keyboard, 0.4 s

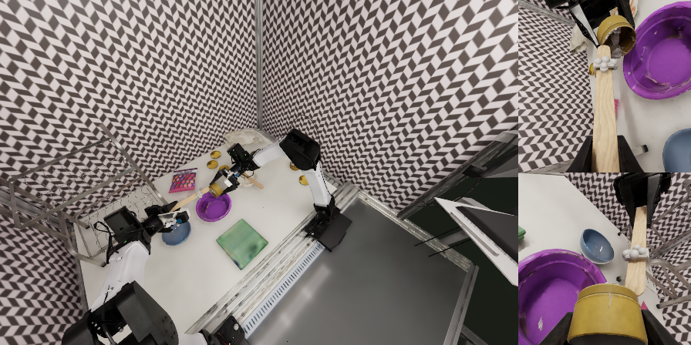R -189 640 439, -72 28 -64, -63 -65 42, 62. L -322 591 323, 27 42 87, 25 84 -48, 19. Camera 765, 0 77 64, 100 0 0

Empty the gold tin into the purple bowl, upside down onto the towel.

R> s2 q1 x41 L> d4 f25 s23 i8 q3 l6 x19
